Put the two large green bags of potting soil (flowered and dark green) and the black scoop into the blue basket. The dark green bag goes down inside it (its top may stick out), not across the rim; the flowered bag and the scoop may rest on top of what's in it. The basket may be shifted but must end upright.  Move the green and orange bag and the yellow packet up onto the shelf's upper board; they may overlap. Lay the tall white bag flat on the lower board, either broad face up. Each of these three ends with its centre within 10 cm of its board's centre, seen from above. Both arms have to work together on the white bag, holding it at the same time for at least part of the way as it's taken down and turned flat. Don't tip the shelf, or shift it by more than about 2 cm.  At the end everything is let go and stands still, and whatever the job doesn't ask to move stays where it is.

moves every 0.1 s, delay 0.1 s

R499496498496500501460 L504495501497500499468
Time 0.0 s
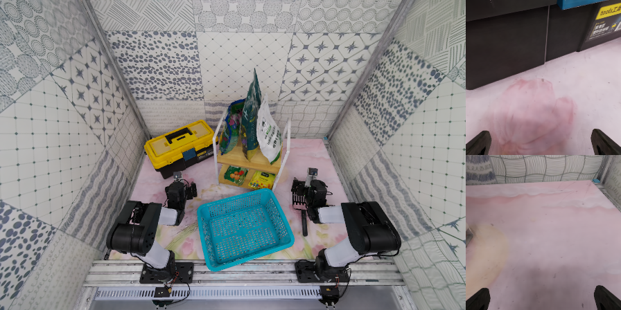C551 R594701377513540590599497487092 L440708373487549586599499515092

R497493496493500502460 L507490501493500497468
R495488493489500503476 L514482501489500495482
R493484493487500504500 L521474500486500494500
R491491487483500505500 L529478490482500494500
R489501479479499505500 L532487479477498496500
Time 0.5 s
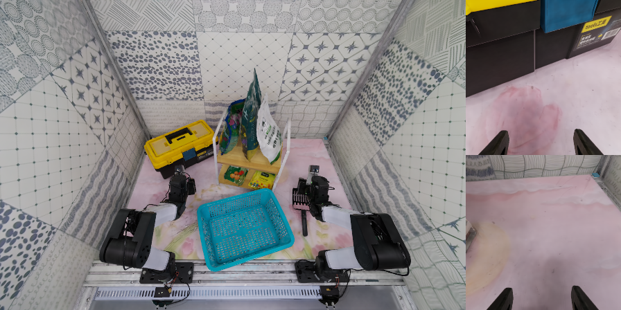C551 R593696376513548587599498486051 L445700375491554583599496513060

R491508479481499504500 L522499475478497498500
R491509476481499504500 L519499471478496499500
R491507475481499504500 L517496469479495499500
R491502478484499504500 L517489472483496499500
R491499476485499504500 L521482471485497499500
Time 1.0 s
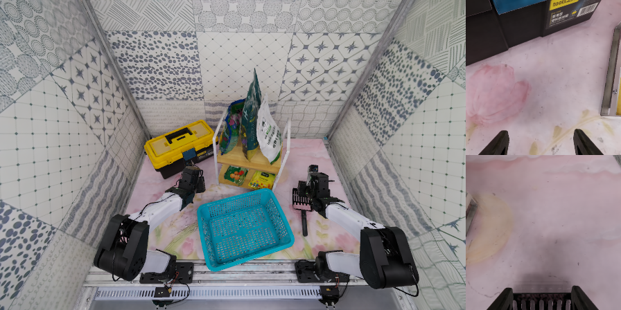C551 R591698369511565575599498487051 L456697370494571570599495513060

R491501473484500503500 L519481467484496500500
R492501474485500503500 L516482469485496501500
R493500472485500503500 L514481466486495501500
R493501469484500503500 L511484461485495502500
R493500468484500503500 L510485460485495502500
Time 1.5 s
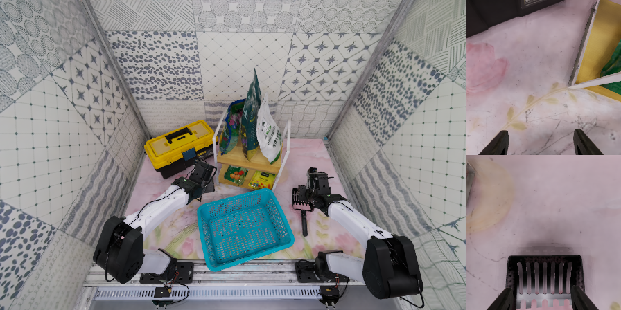C551 R589700359509580560599499487051 L469688361498582558599494513060

R492500463482499503500 L508485456485495502500
R492500458480500504500 L504486453485494502500
R493499462483500503500 L499491458487495503500
R493498463484500503500 L495493455487494503500
R494497463484500503500 L492493452487493502500
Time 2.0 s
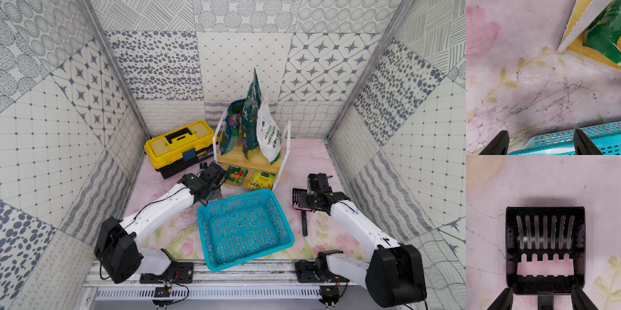C551 R587701346506591542599499487051 L476684347497590544599496515060

R494496465485500503500 L493491450487494501500
R494495468486500502500 L492492448487493500500
R494495470488500502500 L490494447486493500500
R495495473489500502500 L488497447486493501500
R497494481492500502500 L486499450487493502500
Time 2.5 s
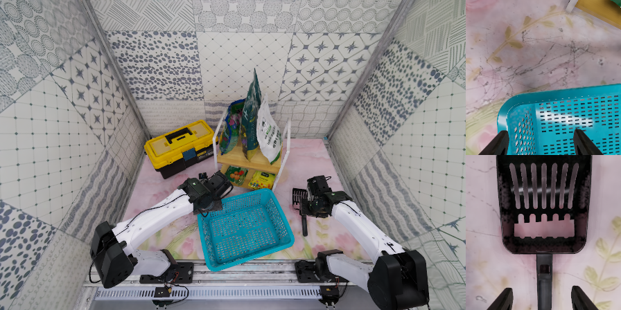C551 R586701335504596526599499487051 L477682331496595532598497520060

R497494489495500501500 L485500454488493503500
R497494494 L484502459488494503500
R498494497 L484503463489495504500
R498494498 L485503472491496504500
R498494499 L486502475492496504500
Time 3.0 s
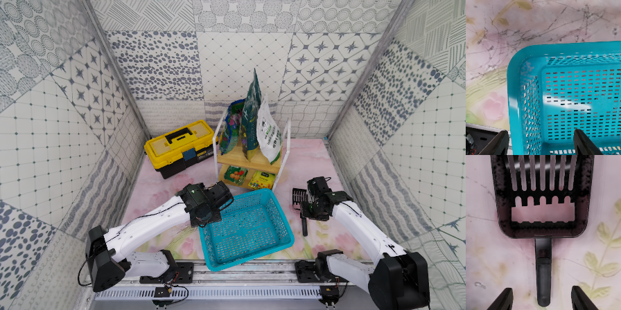C551 R586701331504598521599499487051 L477682320497597523597498524060

R498495499 L486502478493497504500
R498497499 L486502478493497504500
R499498499 L486501478494498504500
L486501479494498505500
L486501479494498505500
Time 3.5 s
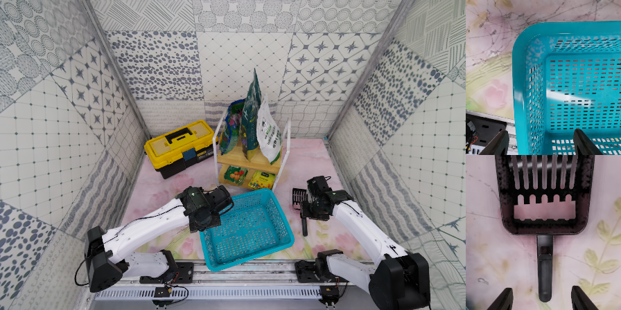C551 R585700331504598521599499487051 L476682314496598518596499526060

L485501481494498505500
L485501484495498505500
L486501487496499504500
L487501489496499504500
L487500489496499504500
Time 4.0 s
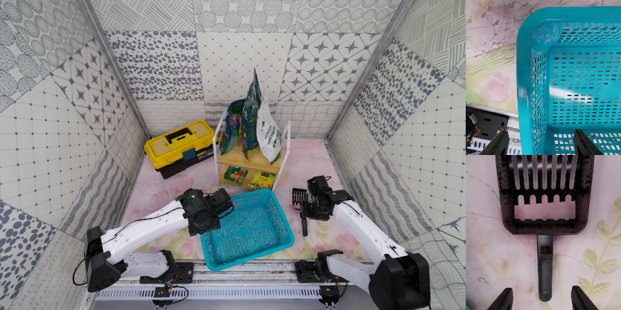C551 R585700331504598521599499487051 L476682311496599515596500527060

L487500490497499504500
L487500490497499505500
L489500492497500504500
L492500494498500503500
L495500497
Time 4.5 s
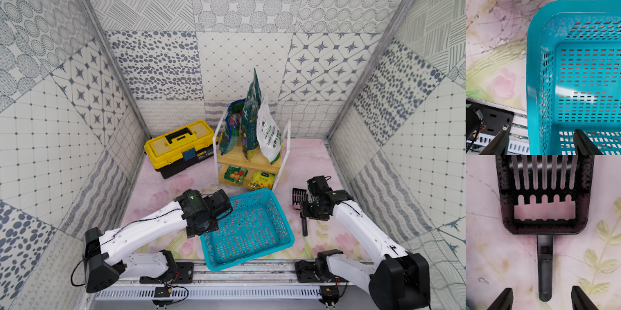C551 R585700331504598521599499487051 L474682309494599513596502528060

L497500498
hold
hold
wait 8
R501507501 L501507502
R502514502 L501514503
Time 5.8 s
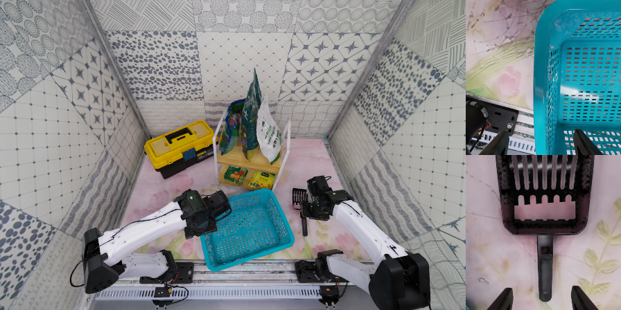C551 R585699331504598521599499487051 L472683308492599512596504528060

R503523502 L501522504
R504532499 L503524507
R503528497 L505516507
R503526499 L505514509502501497500
R503523501 L505514509502501497500
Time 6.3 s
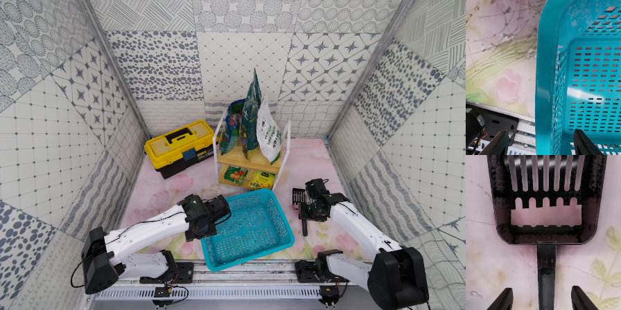C551 R585705332503597522599500487051 L472691308490599511596506528060

R504524499498501499500 L503516508
R504520497 L504511507
R504518497 L504508507
R504517497 L504507506
R504519496 L502509505
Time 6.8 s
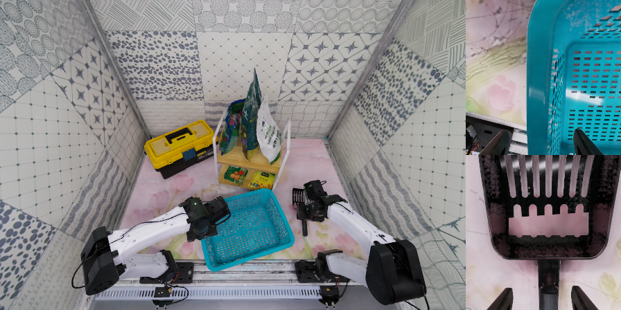C551 R585710334503597523599500487051 L472695309492599512596505527060

R504517495 L502507505
R504517495 L502508505
R504517494 L502508506
R504516493497500500500 L501507505
R504514492497500499500 L501504505
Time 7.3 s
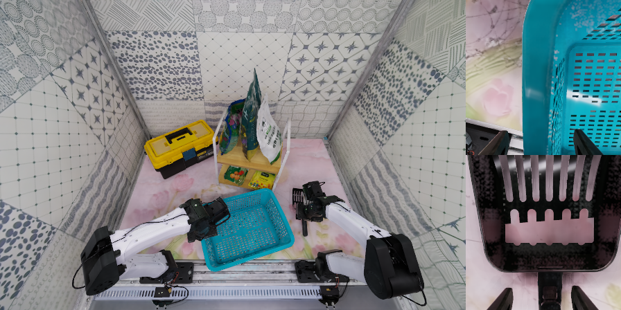C551 R585713335503597524599500487051 L472698309492599512596504527060

R504511493497500499500 L502503504
R504510492497500499500 L502502504
R503510491496500499500 L501502503
R503510491496500499500 L501502503
R503508492496500499500 L500502502
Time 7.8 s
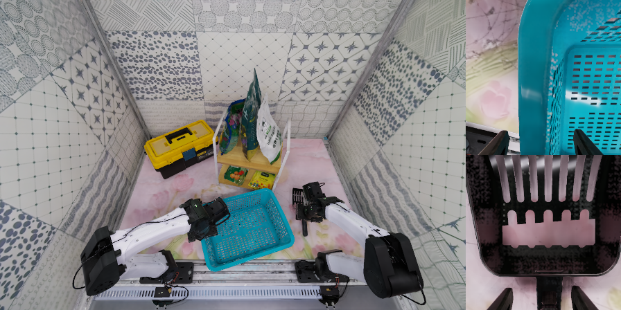C551 R585715335503597524599500487051 L472699310493599513596503527060

R503505495
R502502497
R501501498
hold
hold
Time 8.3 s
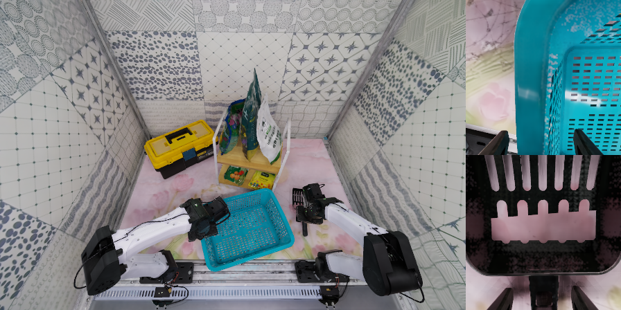C551 R586716333504598521599499487051 L472699311493599513596504527060

hold
R500500500500500500495 L500500500500500500495
R500500500500500500495 L500500500500500500495
R500500499500500500490 L500500500500500500490
R500500499500500500490 L500500500500500500490
R500500500500500500490 L500500500500500500490
R500500500500500500490 L500500500500500500490
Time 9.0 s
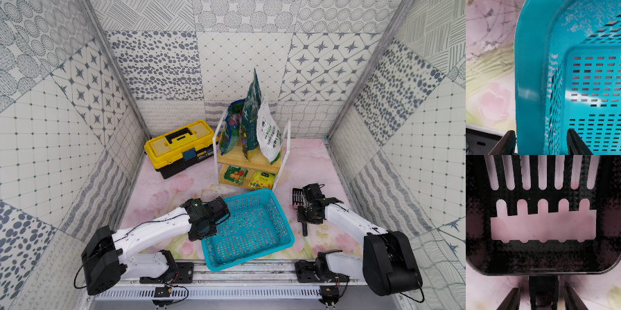C551 R586716333504598521599499487037 L472699311493599512596504527047

R500500500500500500490 L500500500500500500490
R500500500500500500490 L500500500500500500490
R500500500500500500490 L500500500500500500490
R500500500500500500490 L500500500500500500490
R500500500500500500490 L500500500500500500490
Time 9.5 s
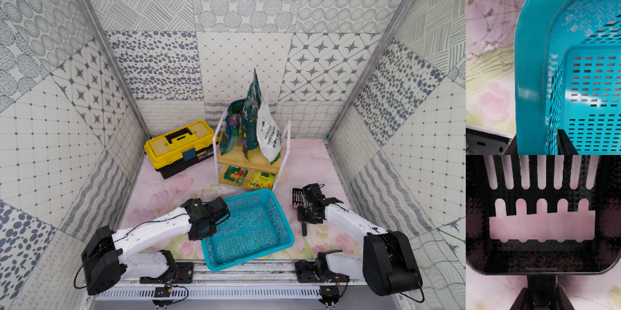C551 R586716333504598521599499487021 L472699311493599513596504527028

R500500500500500500495 L499500500500500500490
R500500500500500500495 L498500499500500501490
R500500500500500500495 L498500499500500501495
R500500500500500500505 L498500499500500501495
L498500499500500501495
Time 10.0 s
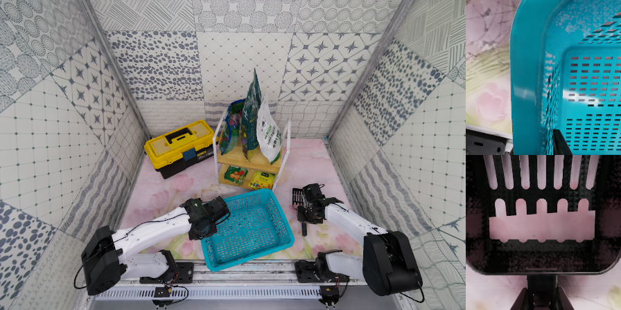C551 R586716333504598521599499487021 L473699311494599513596502528023

L498500499500500501505
R500500499 L498500499
R500500497499500500500 L498500499
R501500492496500500500 L498500500
R502500487494499500500 L498500500
R503495479492499499500 L498500500
R504490473489499499500 L498500499
R504479473491498499500 L498500499
R504470478493498500500 L498500499
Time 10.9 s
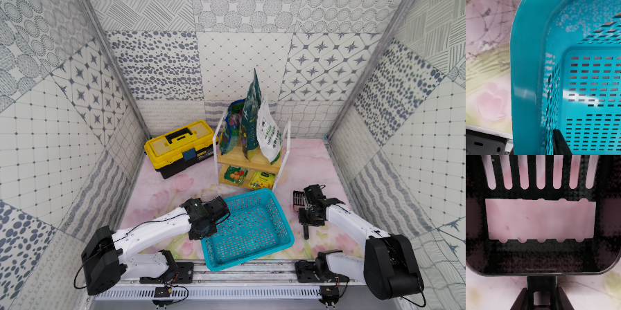C551 R587716328504599515599498488021 L473699311494599513596502528023

R499459488499494500500 L498500500
R494454493503491501500 L498500500
R486455491503486502500 L498500500
R480458488503483502500
R474460488503480502500
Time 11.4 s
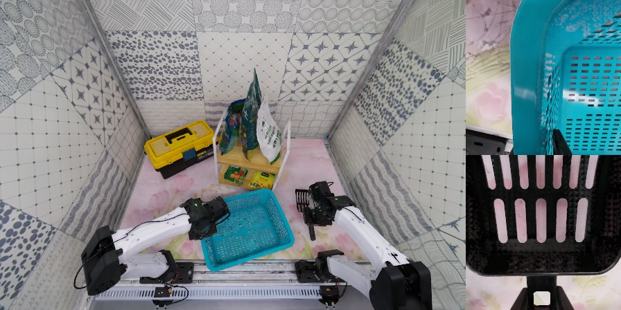C551 R586701324502598517600498496021 L473699311494599513596502528023

R472461488504479502500
R481471492503485502500
R479473493504484503500
R475473493505482503500
R466471494506477504500
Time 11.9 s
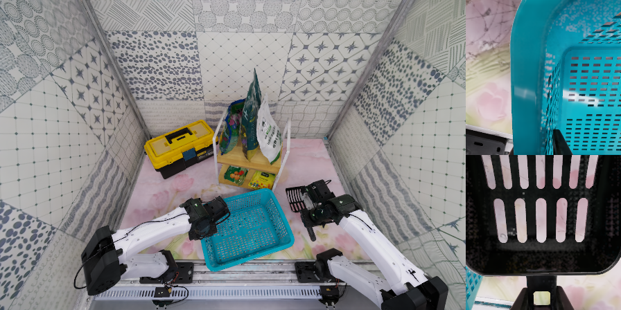C551 R578691321496598521599500517021 L473699311494599513596502528023

R462471497507476505500
R459476498506476505500
R456480499505475504500
R452484500505474504500
R450487503505475504500
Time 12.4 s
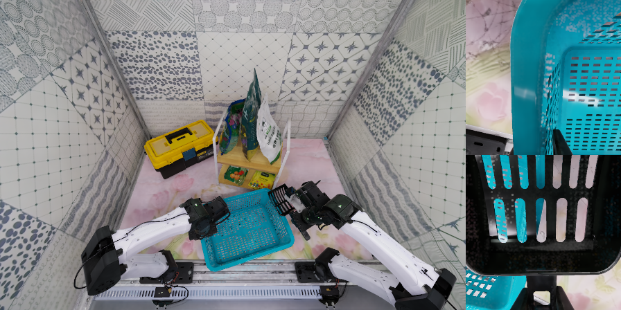C551 R564683318485596524588502548021 L473699311494599513596502528023

R462489505505482504500
R460489507506483505500
R456488508508481506500
R448491506508476505500
R445496506508474505500
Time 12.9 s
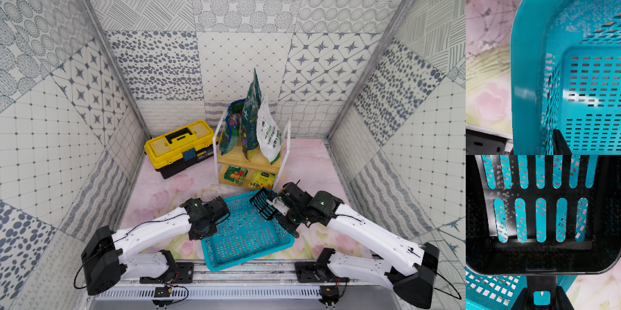C551 R549683317479596518569501572021 L473699311494599513596502528023

R459495506507482505500
R462500504506483505500
R462505501505482504500
R460516501504482503500
R462524502503484502500
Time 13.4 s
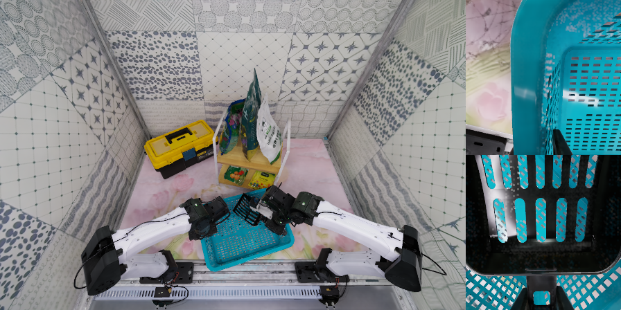C551 R537687317476596516552498586021 L473699311494599513596502528023

R470531504502489503500
R476536504502493503500
R481525503502495504500
R485523501501497503500
R488520500501497503500
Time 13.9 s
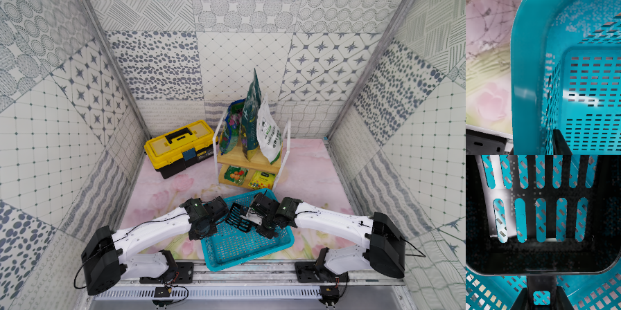C551 R531701317478597513540497592021 L473699311494599513596502528023

R492523498
R496522497499498501500
R495517497499498501500
R493512498
R494511498500499502500
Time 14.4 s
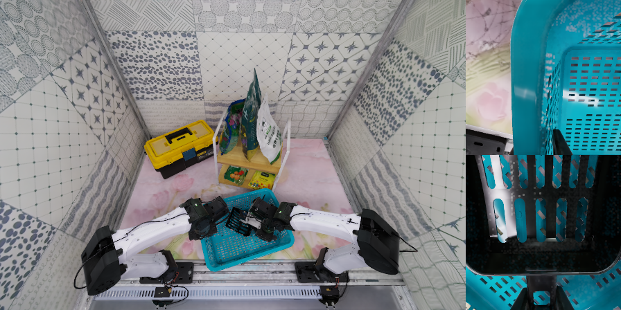C551 R531710316479597511539498592021 L473699311494599513596502528023

R495508498
R496507498499499501500
R496506497499499500500
R497507497
R499508496498499499500
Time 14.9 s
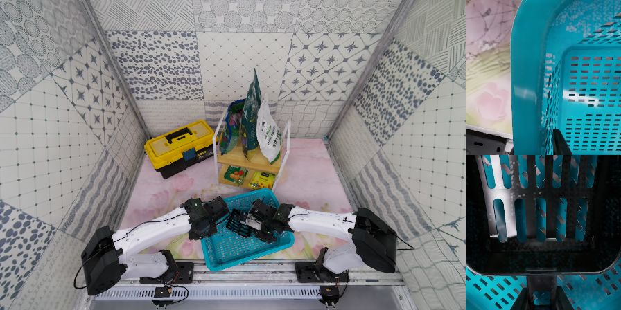C551 R532713316480597510539498592021 L473699311494599513596502528023

R498506496
R497504497
R496502498
R496501498
R496501498
R496501498
R496501498
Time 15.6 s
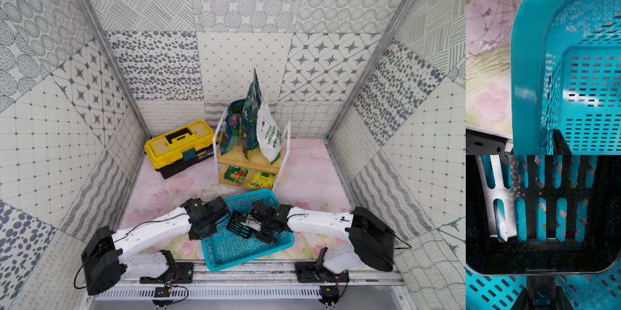C551 R533715315482598509539499592021 L473699311494599513596502528023

R497501498
R498500499
hold
hold
hold
R499500500500500500517 L499500500500500501507
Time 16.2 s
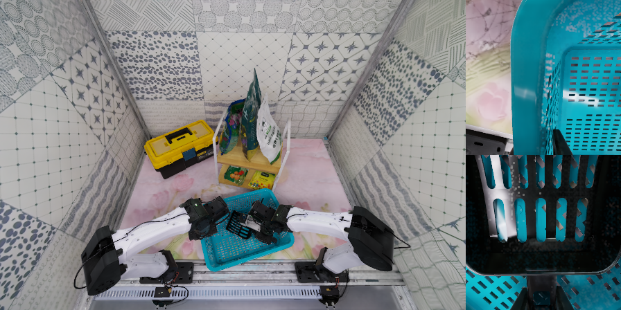C551 R532715315481598509538499592021 L473699311494599513596503528023

R499500500500500500517
R499500500500500500512
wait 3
R501496500
R502494500
R504484499
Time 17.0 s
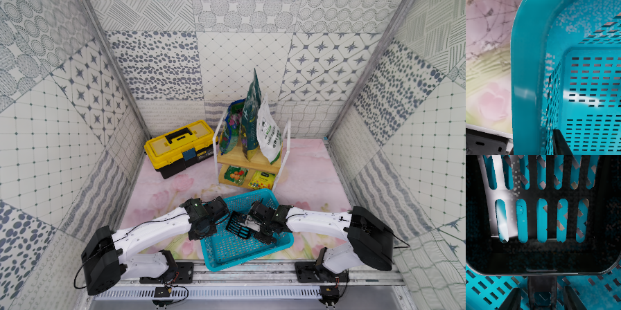C551 R532715315481598509538499593037 L472699311493599512596503528023

R505474499
R505460501504501502500 L501498500
R504452503506502504500 L501497500
R505453507510504505500 L501492500
R505458510512506505500 L501488500
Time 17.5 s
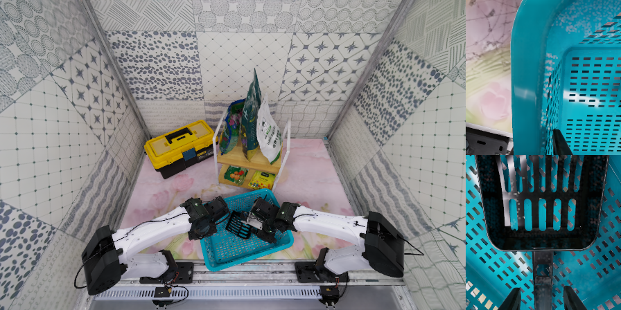C551 R532707314479597510538499593037 L472699311492599512596504528023

R503462518515509506500 L498485503500501498500
R500462525518511507500 L496484505501503497500
R497459533521513509500 L489487511501507495500
R495456538523513510500 L483489515501509494500
R494455540523513511500 L479492522502512493500
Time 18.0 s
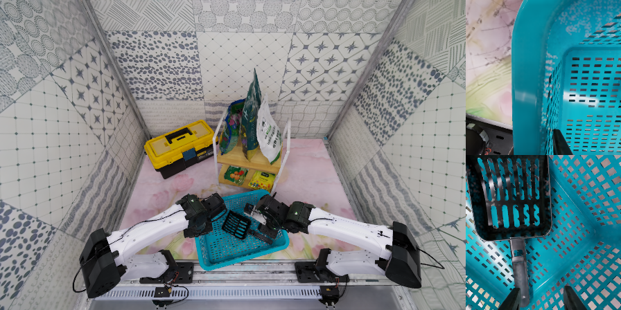C551 R532694319473593526545488589037 L468695311488599511596509526023

R493455539523513512500 L479496526502514492500
R495462532519511510500 L490499522502513492500
R496461531518512510500 L492500526503515491500
R496458532519512511500 L492500531503515490500
R496458531518511511500 L492500531503515490500
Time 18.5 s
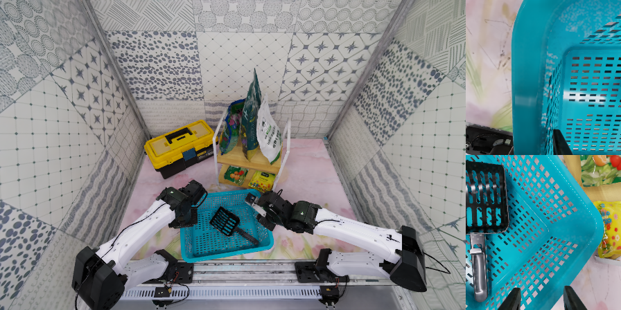C551 R530684329469582548556475579037 L452693318486599510598512516023

R497454532520512512500 L491500535504516490500
R497450533521513513500 L490498541506517491500
R498454530519512512500 L493496538508515492500
R499453529518512512500 L486494539510515493500
R500452528518512513500 L480493539511514494500
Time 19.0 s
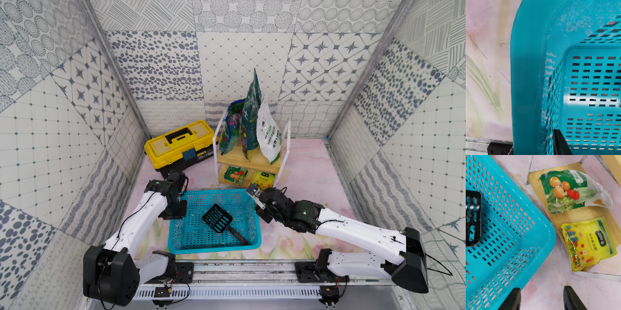C551 R529675336468570563564467569037 L442695325491599505599509506023

R501454526517512512500 L481493538510512494500
R502451526518513513500 L478493537511510494500
R503447527519513513500 L475491538513507495500
R503449526518513513500 L475491538515505495500
R504446525519513514500 L471490540516504496500
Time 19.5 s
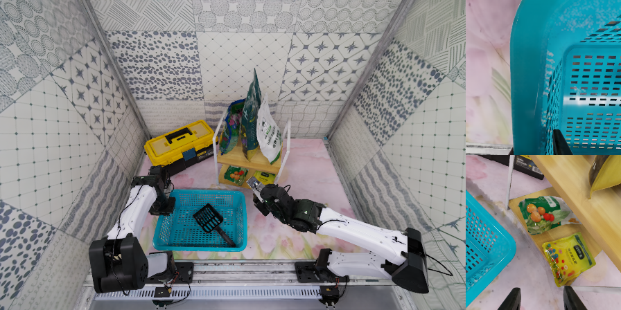C551 R528666343468558575573463558037 L430696328493600500600507499023

R505445525520514514500 L467490542517503497500
R506448523518513512500 L468490543517503497500
R506446523519514513500 L465489544518503498500
R507445523519514513500 L461488547519502499500
R507453520516513511500 L466488546520501500500
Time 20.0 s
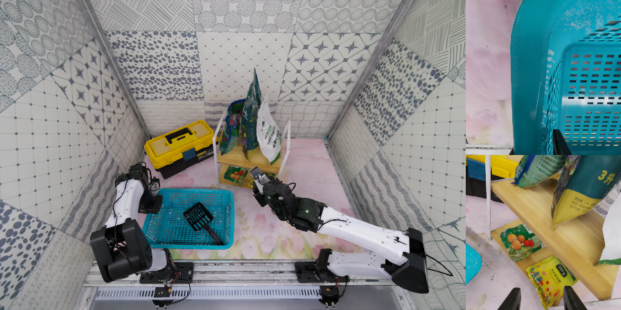C551 R527655348471543586581463546037 L419696330497600497600503499022

R508452519516513511500 L463488547520501501500
R509450518516514512500 L459487548521500502500
R510452517516513512500 L458487549521500502500
R511447517517515513500 L458487548521499503500
R512444517518516514500 L459488546522499504500
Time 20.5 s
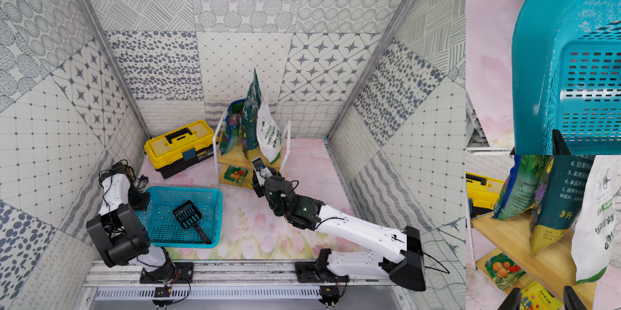C551 R527644354478526594589465530037 L405696332500600495600500499022

R511451514515514512500 L467488544522499504500
R514452513514514512500 L474489538522498504500
R515454511513513512500 L481490536522499505500
R514455510513513512500 L482491534522498505500
R514459508512512511500 L484492531522498505500
